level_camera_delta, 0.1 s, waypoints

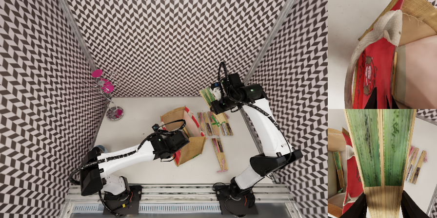R 269 552 460, -13 88 45, 92 -6 38, 47. L 25 679 351, 10 71 69, 74 -52 42, 12. Camera 872, -1 77 64, 100 1 0

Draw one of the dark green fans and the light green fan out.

R578598445482517496457 L500500500499499500488
